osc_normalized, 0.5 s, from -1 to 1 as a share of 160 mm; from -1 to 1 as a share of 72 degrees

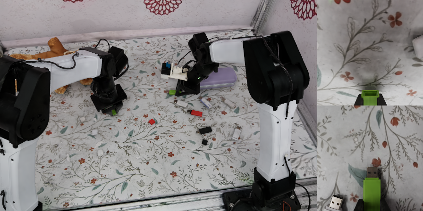R 412 -145 17, 11 46 -88, 97 -25 -1, 17. L 347 98 23, 1 -1 -100, 39 -92 2, 17. Camera -117 -1 691, 57 -7 -82, -12 -99 0

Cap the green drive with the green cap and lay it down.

[-0.141, 0.122, 0.256, 0.221, 0.034, -0.260, 1.00, 0.024, -0.098, 0.239, -0.176, -0.147, -0.306, 1.00]
